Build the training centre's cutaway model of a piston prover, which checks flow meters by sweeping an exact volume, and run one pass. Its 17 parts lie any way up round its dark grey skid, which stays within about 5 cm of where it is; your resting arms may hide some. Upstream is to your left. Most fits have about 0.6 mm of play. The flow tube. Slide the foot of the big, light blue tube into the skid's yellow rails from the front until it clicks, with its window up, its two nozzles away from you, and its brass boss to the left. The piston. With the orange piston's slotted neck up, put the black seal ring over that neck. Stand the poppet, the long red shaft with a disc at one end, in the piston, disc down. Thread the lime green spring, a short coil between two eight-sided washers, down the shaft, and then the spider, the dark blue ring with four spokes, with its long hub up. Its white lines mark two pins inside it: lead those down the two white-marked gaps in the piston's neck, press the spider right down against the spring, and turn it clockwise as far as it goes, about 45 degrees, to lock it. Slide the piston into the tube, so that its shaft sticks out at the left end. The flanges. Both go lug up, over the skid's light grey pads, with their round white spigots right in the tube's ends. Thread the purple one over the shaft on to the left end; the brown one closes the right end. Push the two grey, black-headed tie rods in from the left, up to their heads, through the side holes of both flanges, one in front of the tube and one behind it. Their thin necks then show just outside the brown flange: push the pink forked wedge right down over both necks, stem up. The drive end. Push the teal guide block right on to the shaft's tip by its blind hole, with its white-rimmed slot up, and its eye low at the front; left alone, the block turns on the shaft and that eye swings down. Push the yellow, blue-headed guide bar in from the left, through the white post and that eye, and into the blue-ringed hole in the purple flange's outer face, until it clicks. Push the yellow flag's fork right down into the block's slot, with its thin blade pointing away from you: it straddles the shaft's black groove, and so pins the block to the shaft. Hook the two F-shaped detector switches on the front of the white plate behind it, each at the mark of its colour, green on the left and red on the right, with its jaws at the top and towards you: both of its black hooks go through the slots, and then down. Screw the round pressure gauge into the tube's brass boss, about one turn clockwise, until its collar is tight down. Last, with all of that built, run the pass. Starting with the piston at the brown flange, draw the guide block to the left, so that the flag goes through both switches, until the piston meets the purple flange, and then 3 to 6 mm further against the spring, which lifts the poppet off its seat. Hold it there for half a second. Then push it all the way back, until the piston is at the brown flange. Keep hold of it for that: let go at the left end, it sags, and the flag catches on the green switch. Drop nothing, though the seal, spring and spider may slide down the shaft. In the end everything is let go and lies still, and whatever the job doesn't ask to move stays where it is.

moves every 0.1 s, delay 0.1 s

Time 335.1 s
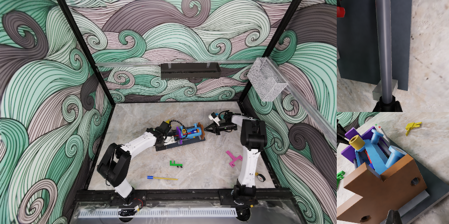C551 R559709381406535504521547586000 L484710354504595530519529406015

L508502503
L509501503
L508502502
L508502503
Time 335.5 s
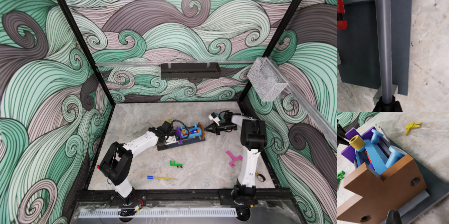C551 R559709381406535504521547586000 L486710355504595530519529406015

L509502503
L509502503
L508502503
L509502503
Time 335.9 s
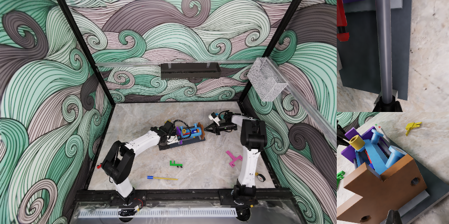C551 R559709381406535504521547586000 L489710355504595530519529406015

L509502503
L509502503
L508502503
L509501503
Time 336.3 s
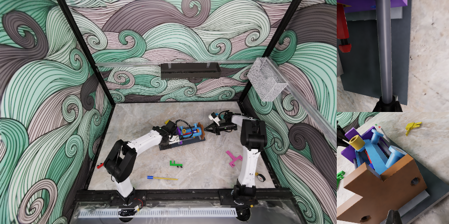C551 R559709381406535504521547586000 L491710356504595530519529406015

L508501503
L509502503
L509502503
L509502503
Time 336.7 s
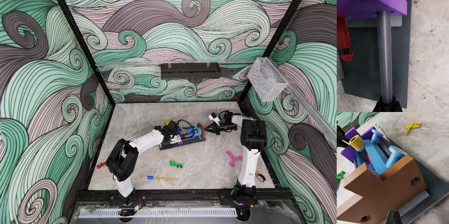C551 R559709381406535504521547586000 L493710356503595530519529406015

L509502503
L510502503
L509502503
L510502503
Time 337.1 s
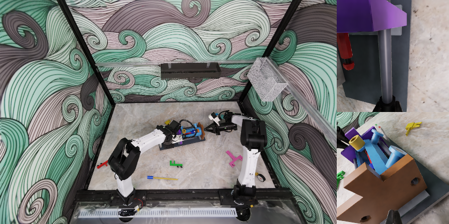C551 R559709381406535504521547586000 L496710357503595530519529406015

L509502503
L509502503
L509502503
L510503503
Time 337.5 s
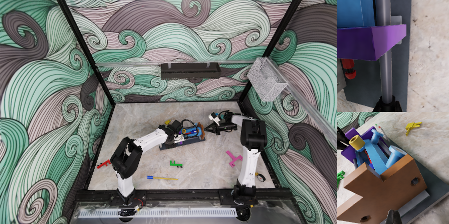C551 R559709381406535504521547586000 L498711357503595530519529406015

L509503503
L509503504
L509503505500499499490
L507502505
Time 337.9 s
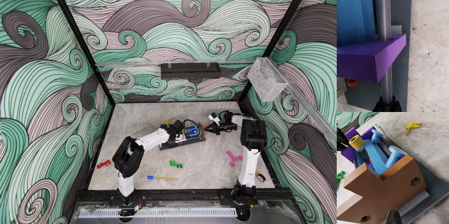C551 R559709381406535504521547586000 L501711358504595530519529406015

L505502504
L503502503
L502502503
L502503503
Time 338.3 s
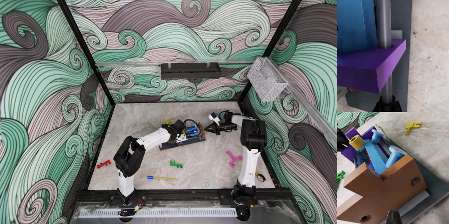C551 R559709381406535504521547586000 L502711358504595530519529406015

L502502503
L502502503
L502502502
L501502502
L501501502
L501502502
L501501501
L501501501
hold
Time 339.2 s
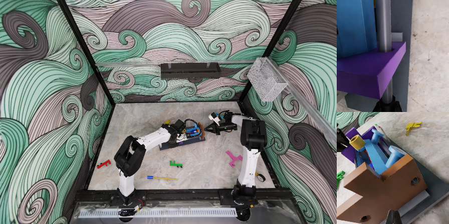C551 R559709381406535504521547586000 L502711358504595529519528406015

hold
hold
hold
hold
